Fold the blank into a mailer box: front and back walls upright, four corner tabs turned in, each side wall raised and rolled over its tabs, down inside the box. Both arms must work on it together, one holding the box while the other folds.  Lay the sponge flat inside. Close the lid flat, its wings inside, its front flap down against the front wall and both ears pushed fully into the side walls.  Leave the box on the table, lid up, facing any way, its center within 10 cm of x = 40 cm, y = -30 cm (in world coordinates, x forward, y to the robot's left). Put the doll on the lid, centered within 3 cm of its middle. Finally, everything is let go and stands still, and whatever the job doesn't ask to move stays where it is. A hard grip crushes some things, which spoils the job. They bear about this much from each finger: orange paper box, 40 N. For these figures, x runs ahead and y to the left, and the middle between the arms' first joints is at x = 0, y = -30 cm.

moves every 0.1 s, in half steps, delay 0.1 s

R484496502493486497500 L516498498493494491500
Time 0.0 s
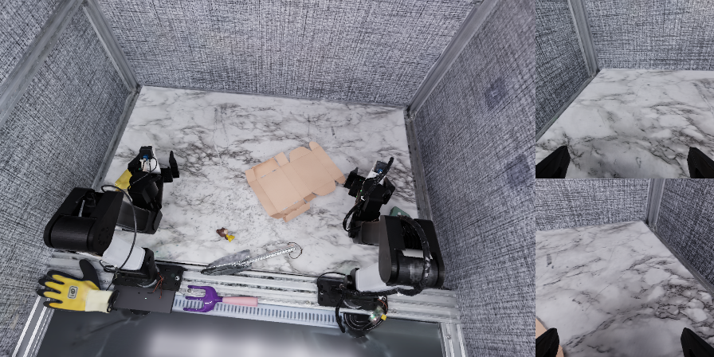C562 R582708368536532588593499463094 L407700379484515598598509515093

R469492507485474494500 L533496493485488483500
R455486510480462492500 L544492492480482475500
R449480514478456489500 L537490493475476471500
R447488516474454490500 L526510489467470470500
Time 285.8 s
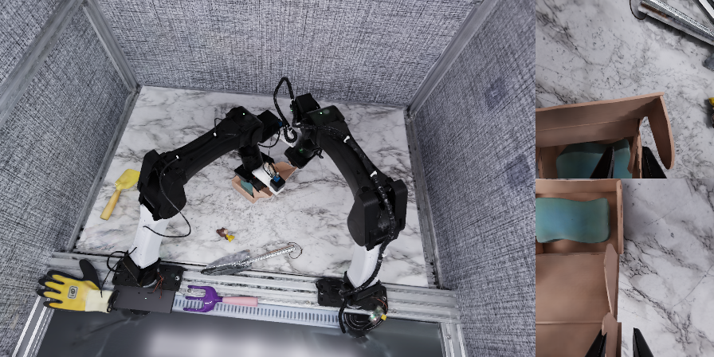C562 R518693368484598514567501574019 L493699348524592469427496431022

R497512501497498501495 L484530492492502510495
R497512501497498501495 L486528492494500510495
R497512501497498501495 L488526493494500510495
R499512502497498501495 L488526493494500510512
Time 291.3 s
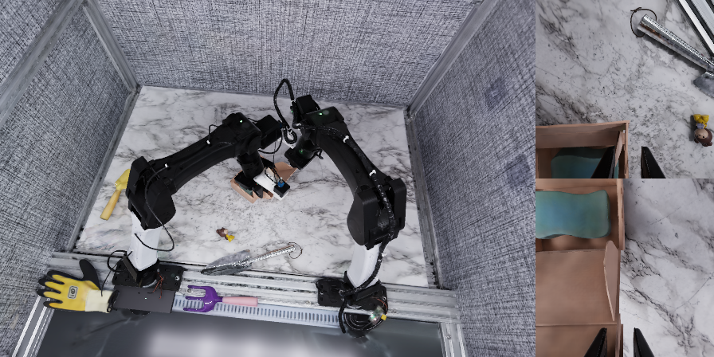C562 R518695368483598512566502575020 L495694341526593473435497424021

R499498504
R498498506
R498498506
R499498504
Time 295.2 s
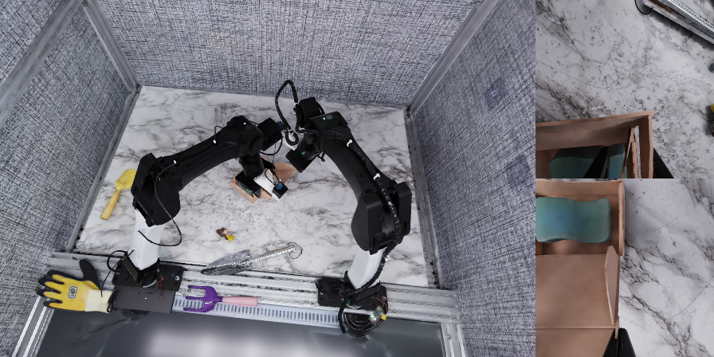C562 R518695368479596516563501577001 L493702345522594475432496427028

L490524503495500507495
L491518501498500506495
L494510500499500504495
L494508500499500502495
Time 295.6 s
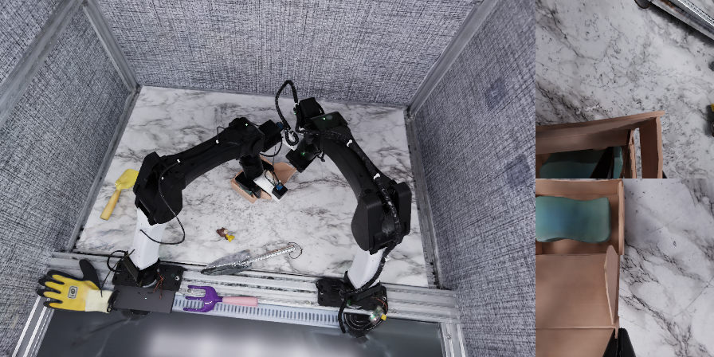C562 R518695368479596516563501577001 L493704345520595474432494427022

L496504500499500502495
L496504500499500502495
L497502501499500502495
L497502501500500500495
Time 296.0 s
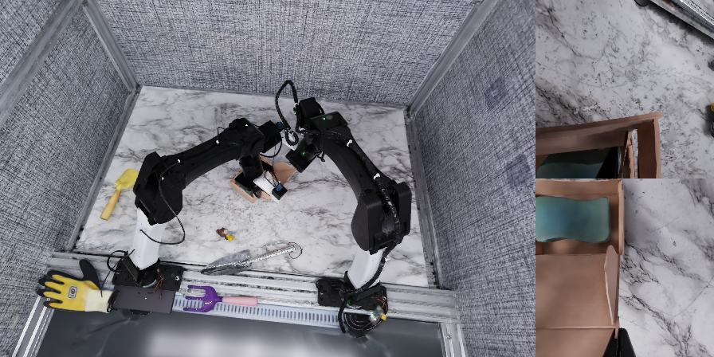C562 R518695368479596516563501577001 L492705345519595474432493427015

L497502501500500500495
L498502499500500500495
L500500500500500500495
L500500500500500500495
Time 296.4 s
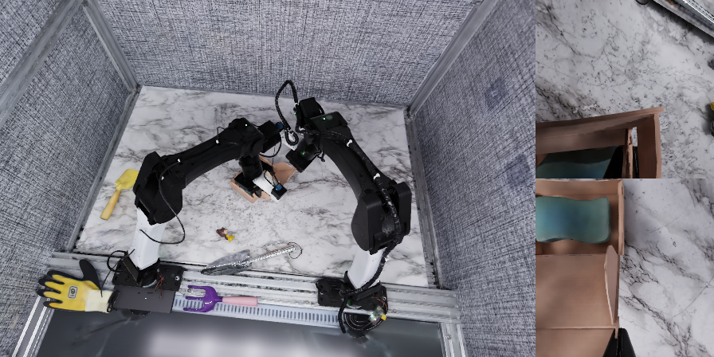C562 R518695368479596516563501577001 L492705345519595474433493426007

L500500500500500500495
hold
hold
hold
L500500500500500500507
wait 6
L504494495499502497500
L507490492498502495500
L507490492497502497533
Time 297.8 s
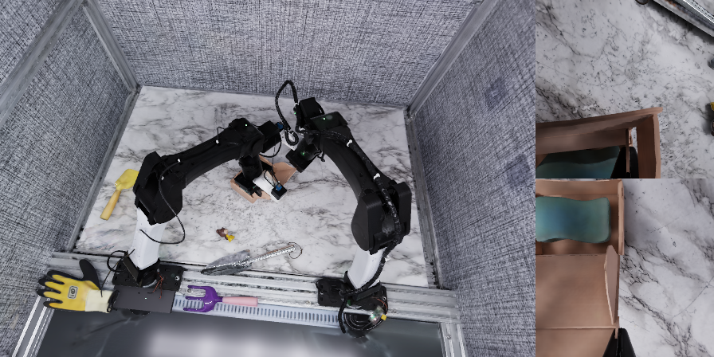C562 R518695368479596516563501577001 L492705345519595474432493427001

L507490494497500497533
L508484490499498497520
L511480487499494497500
L512474485500494496500
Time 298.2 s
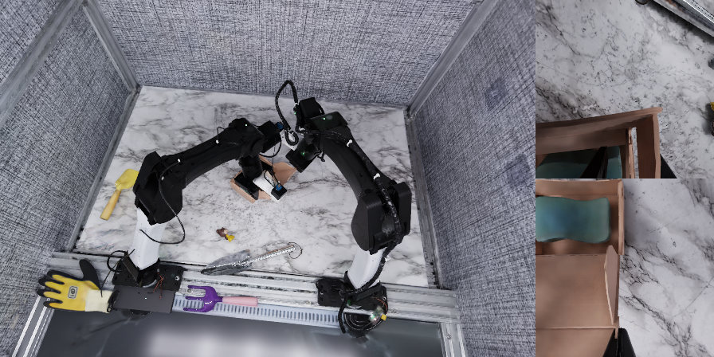C562 R518695368479596516563501577001 L492705345519595474433493426033

L513468484500492496500
L514462482500492494500
L516456481503492493500
L517452479503494493500
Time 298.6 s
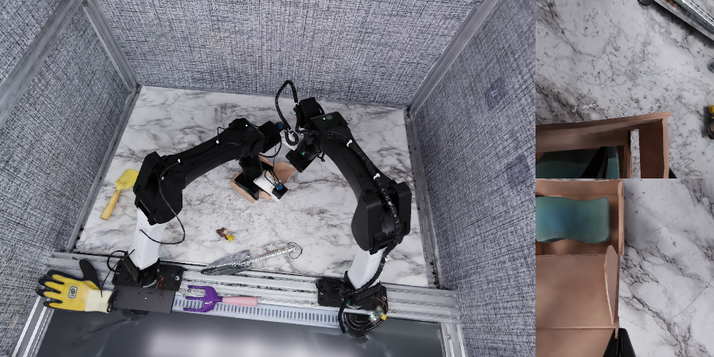C562 R518695368479596516563501577001 L492705345519595474435492424033

L517448479504494491500
L514448480504492491500
L514448480504492491500
L514448480506494491500
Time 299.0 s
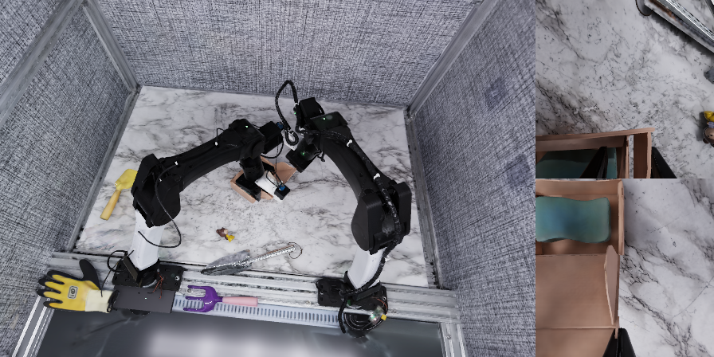C562 R518695368479596516563501577001 L493702343520595475438493422033

L515450478506496491500
L514456482503498493500
L510462487503498493500
L508464490503498493500
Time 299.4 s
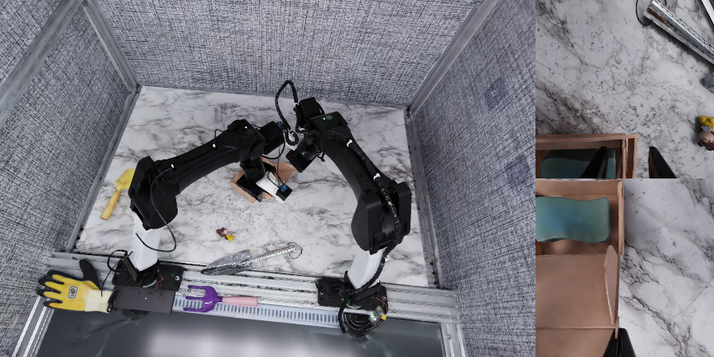C562 R518695368479596516563501577001 L495700342522595476439494421033

L508464490503500493500
L507464492503500493500
L507466492503500493500
L507468492503500493500
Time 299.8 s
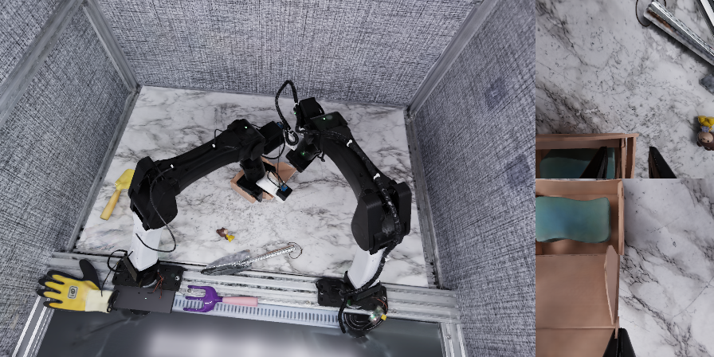C562 R518695368479596516563501577001 L495699341522595477439495421033

L507476492
L505488493
L503500497
L501506498
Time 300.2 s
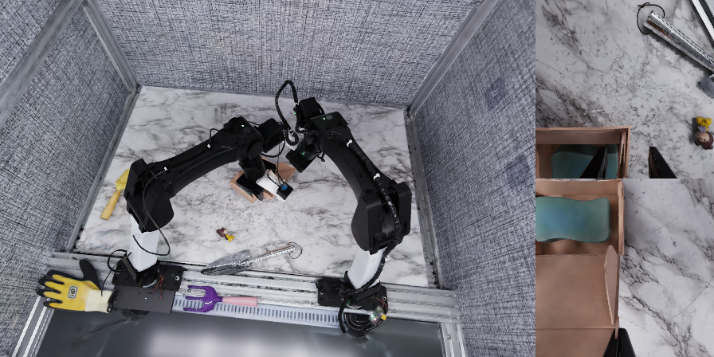C562 R518695368479596516563501577001 L496695341525594478439498421033

L500506500
L500506500
L500506500
L499506502
L499506502
L499506502
L500506500
L500506500
L500504500
L500504500
L500504500
L500504500
L500504500
L500504500
L500504500502498501495
L500504500502496501495
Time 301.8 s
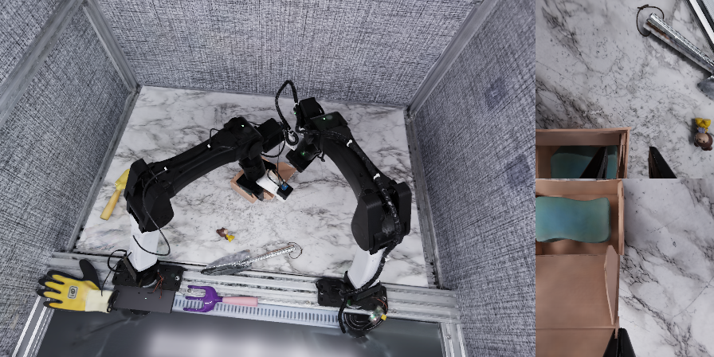C562 R518695368479596516563501577001 L496695340525594478439498421033

L499504502503496499495
L501498503503498499495
L501494503503498497495
L501490503503498497495
